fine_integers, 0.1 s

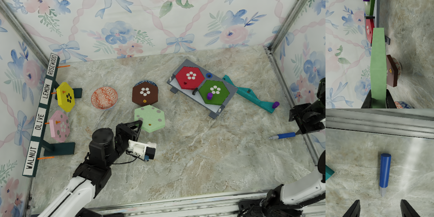R 271 -469 93, 1 3 -100, -99 -11 -2, 52. L 307 123 164, 73 -58 -37, -29 23 -93, 15. Camera 3 52 853, 47 -2 -88, -9 -100 -2
27125,-46902,9300,-23153,20806,96,5212,30743,12319,16436,-9894,20338,-13811,1496

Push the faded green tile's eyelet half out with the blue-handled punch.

26694,-47157,8437,-22870,21517,218,5288,30729,12301,16437,-9909,20326,-13812,0
